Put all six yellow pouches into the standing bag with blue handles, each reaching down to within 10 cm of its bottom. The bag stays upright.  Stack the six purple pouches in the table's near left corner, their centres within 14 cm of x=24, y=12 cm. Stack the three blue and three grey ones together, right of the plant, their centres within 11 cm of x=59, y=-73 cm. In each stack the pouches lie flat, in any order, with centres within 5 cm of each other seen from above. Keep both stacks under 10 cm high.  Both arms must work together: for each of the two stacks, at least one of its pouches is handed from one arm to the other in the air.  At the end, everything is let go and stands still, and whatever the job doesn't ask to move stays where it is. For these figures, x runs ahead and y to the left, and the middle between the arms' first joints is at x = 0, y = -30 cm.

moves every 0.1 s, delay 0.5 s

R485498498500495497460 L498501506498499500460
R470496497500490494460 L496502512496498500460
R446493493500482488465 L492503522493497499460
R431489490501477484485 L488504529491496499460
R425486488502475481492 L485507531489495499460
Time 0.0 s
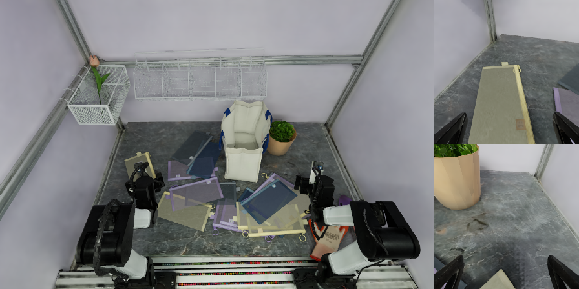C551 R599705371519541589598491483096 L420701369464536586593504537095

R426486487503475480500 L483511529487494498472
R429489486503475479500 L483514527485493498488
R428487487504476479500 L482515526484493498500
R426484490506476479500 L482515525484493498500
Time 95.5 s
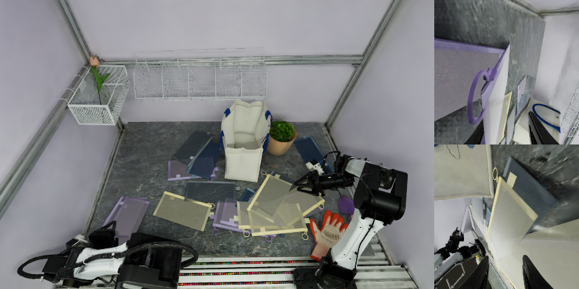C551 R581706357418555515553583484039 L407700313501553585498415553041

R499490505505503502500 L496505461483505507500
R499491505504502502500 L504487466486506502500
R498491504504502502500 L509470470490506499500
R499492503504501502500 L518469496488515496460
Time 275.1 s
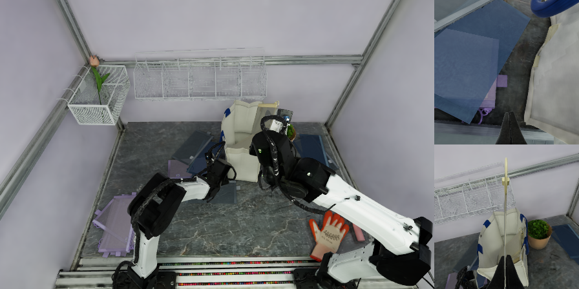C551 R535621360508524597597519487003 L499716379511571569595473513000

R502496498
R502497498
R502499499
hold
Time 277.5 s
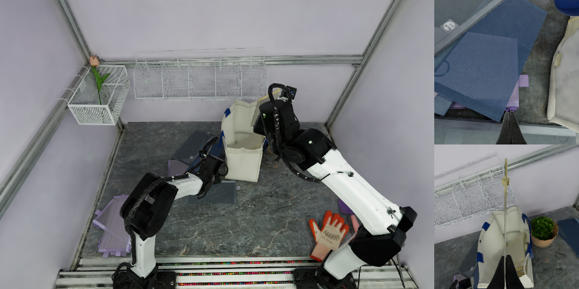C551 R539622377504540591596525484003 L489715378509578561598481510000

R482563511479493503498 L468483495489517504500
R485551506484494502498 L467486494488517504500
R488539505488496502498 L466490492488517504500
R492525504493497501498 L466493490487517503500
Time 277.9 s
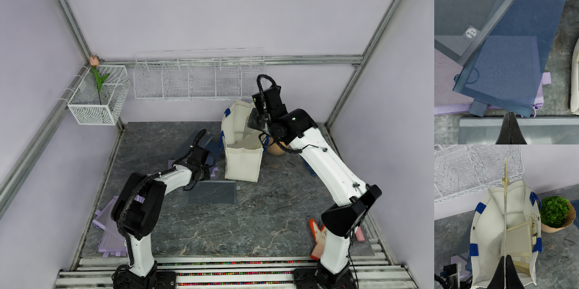C551 R535640389496564577596523486003 L479714378510586550599487502000

R495516503495498500498 L465499488485517503500
R498513503497499500524 L464503486484517503500
R499512503497500499524 L463504485484517502500
R500508500497500499517 L463503484484517501500
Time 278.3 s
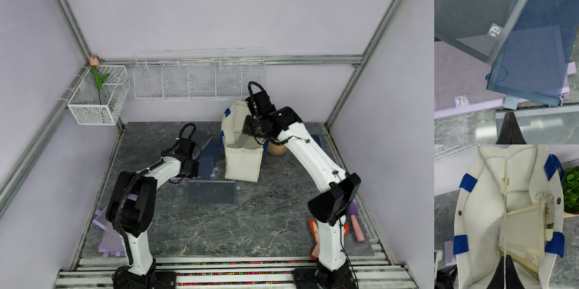C551 R531657393490578562596523487003 L468712378511592538599492491000

R500504496 L463502484485517500500
R503486485 L467502485486516499500
R505470475 L471502484487515499500
R490479465497492493475 L479501486489513498500
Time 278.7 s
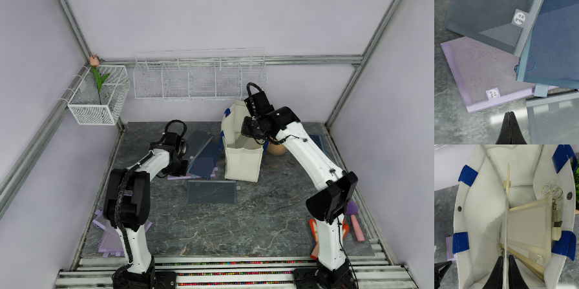C551 R530659393487579560596524488017 L456712377510596525598495480000

R474499456494483487475 L484500487491511498500
R463524450490475480490 L492497490493508497500
R462529451491472477500 L496495493496505497500
R469532460492471477500 L499494495497503497500
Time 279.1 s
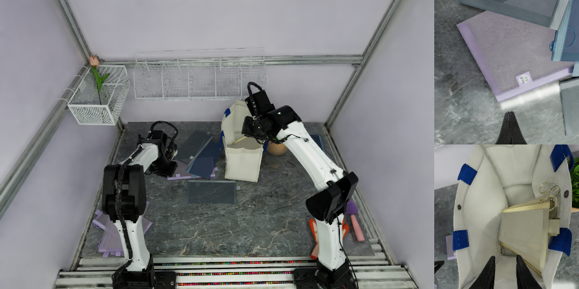C551 R531656391487580559596524488025 L443714375510599511595494469000

R474536466493471476500 L500494496498502497500
R479541473493471476500 L500494497498501497500
R481544477493470476500 L500494498498500497500
R486551482494469476500 L499495498
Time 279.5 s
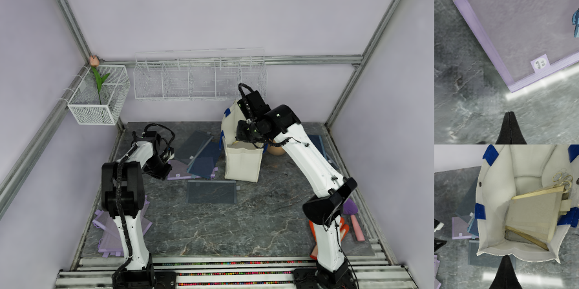C551 R522652378484583554598517503000 L438716372509600503592492461000

R490556485494468476500 L499497498
R495562490494467476500 L500500497
R496558495497466480500
R501562499498465482500
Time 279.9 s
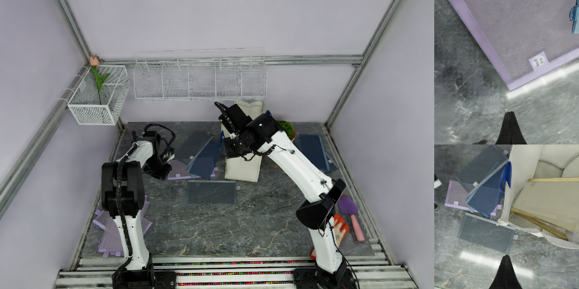C551 R512659367485588545595501531000 L438716372510599502591492459000

R506566500499465483500
R512561503502464485500
R516554506504464488500
R519544509507466491500
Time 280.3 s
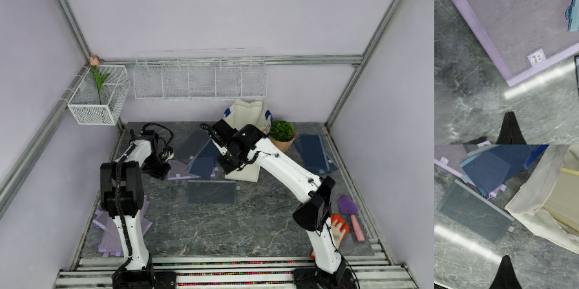C551 R510674362494594534580485558000 L438715371512599501591489460000

R520538513508468493500
R515527513509474495500
R510519513508478497500
R503506511507485499500
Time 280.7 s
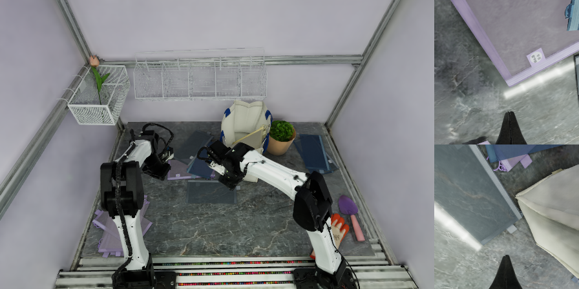C551 R514700359504597525553476582000 L438715371512599500591489460000

R500497508506490500500
R499492505504494500500
R501493502503497500500
R503495499
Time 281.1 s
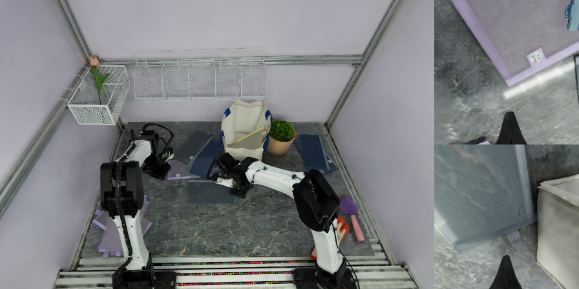C551 R522716359505596528527472592000 L438715371512599500591489460000

R504495498
R504496498
R502498498
R502500499
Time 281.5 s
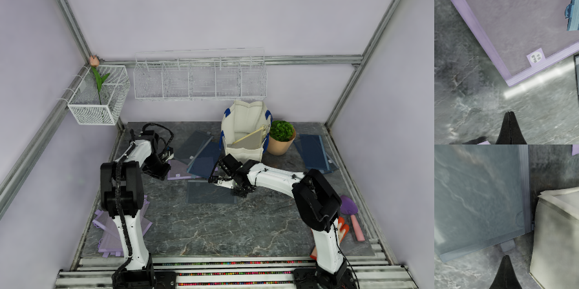C551 R522717362502595532518468593000 L438715371512599500591489460000

R501502498
R501502499
R501501499
hold
